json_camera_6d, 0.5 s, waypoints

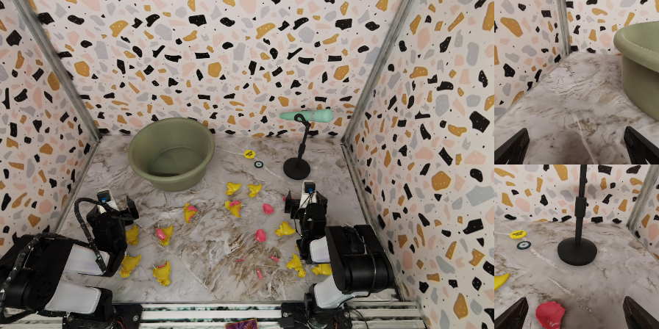R 201 108 935, 5 -59 81, 100 1 -5, 92. L -455 134 886, -43 -54 72, 91 -26 34, 92. Camera 876, 3 -65 -76
{"right": {"position": [0.201, 0.108, 0.935], "rotation": [-0.023, -0.808, -0.589, 0.999, 0.009, -0.052], "gripper": 0.092}, "left": {"position": [-0.455, 0.134, 0.886], "rotation": [-0.007, -0.799, -0.602, 0.905, -0.261, 0.336], "gripper": 0.092}}

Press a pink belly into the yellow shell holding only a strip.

{"right": {"position": [0.166, 0.186, 0.932], "rotation": [0.004, -0.990, -0.139, 0.997, -0.006, 0.073], "gripper": 0.054}, "left": {"position": [-0.455, 0.134, 0.886], "rotation": [-0.007, -0.799, -0.602, 0.905, -0.261, 0.336], "gripper": 0.092}}
